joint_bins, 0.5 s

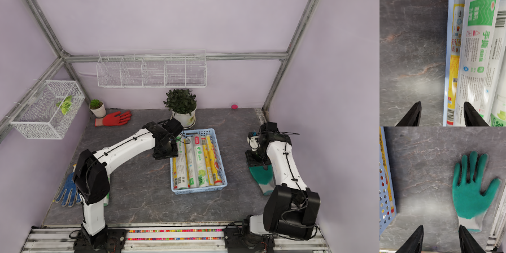R joints -13 82 66 -64 -4 -19, 277 -354 141, 20 3 -98, 10 -99 -1, 46. L joints -43 112 98 -65 -7 -50, 324 39 132, 22 -4 -98, 13 -99 6, 56. Camera -114 -61 879, 63 -1 -77, -1 -100 0

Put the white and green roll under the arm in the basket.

128 128 128 128 128 128 125 157 89 82 137 131 152 153
